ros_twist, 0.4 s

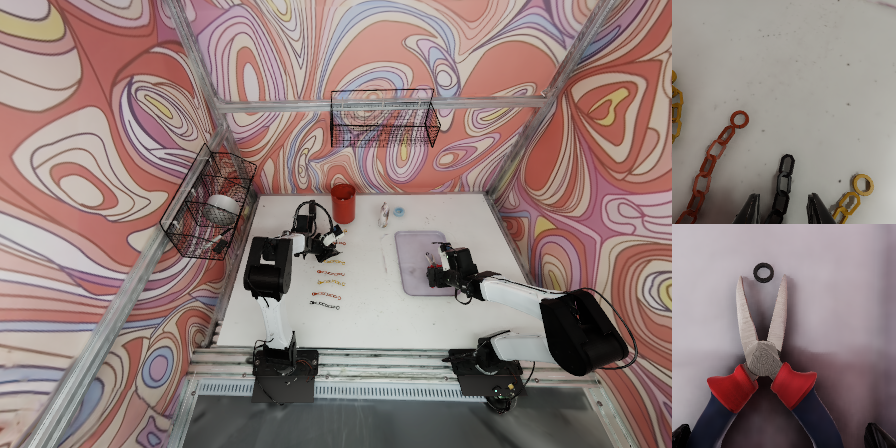R 288 -239 25, 57 4 -82, 9 -100 1, 91. L 396 155 32, 29 -64 -71, -91 -42 1, 27. Camera -154 115 880, 63 3 -78, 0 -100 -4

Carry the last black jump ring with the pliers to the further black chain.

right_twist: {linear: {x: -0.001, y: 0.000, z: -0.001}, angular: {x: 0.00, y: 0.00, z: 0.00}}
right_gripper: {position: 0.092}
left_twist: {linear: {x: 0.000, y: 0.000, z: 0.000}, angular: {x: 0.00, y: 0.00, z: 0.00}}
left_gripper: {position: 0.027}
